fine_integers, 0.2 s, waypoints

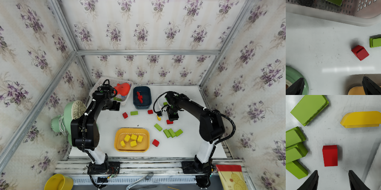R 327 -165 77, 3 1 -100, 100 8 3, 47. L 369 287 141, 26 -1 -97, -5 -100 0, 89. Camera -123 64 889, 64 -1 -77, -1 -100 1
32724,-16479,7707,21153,23004,474,4693,36888,28674,14079,31097,-762,4061,8940

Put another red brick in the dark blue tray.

32172,-17226,7229,20866,23472,-88,4756,36869,28739,14120,31102,-769,4076,8940
